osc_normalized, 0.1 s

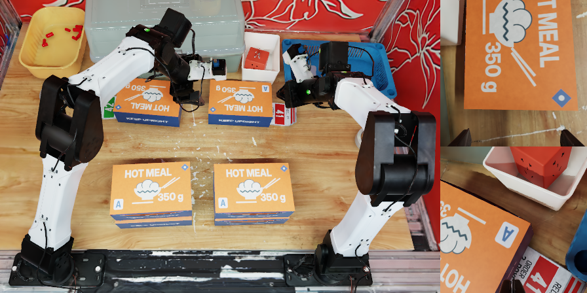R 434 -217 93, 46 47 -75, 43 -86 -28, 0. L 441 -4 93, 12 -52 -85, -99 4 -16, 70. Camera -128 -16 852, 47 -4 -88, -1 -100 5

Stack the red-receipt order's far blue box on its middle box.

[-0.003, 0.000, -0.001, 0.003, 0.000, 0.005, 1.00, 0.000, -0.001, -0.002, 0.000, 0.000, 0.000, -0.54]
